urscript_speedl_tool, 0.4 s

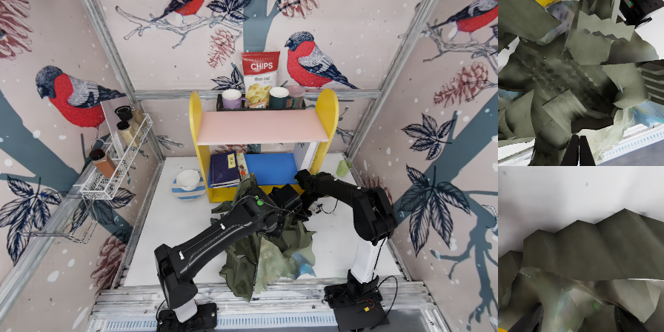R 195 833 443, -41 89 -19, 21 -11 -97, 60. L 66 638 303, 12 95 29, 93 0 -36, 0. Camera 890, 0 74 67, 100 0 0

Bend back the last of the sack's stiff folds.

speedl(in_tool([0.000, 0.000, 0.000, 0.00, 0.00, 0.00]), a=5) # right
rq_move(85) # right
speedl(in_tool([-0.010, -0.030, 0.000, 0.05, -0.03, 0.10]), a=5) # left
rq_move(255) # left
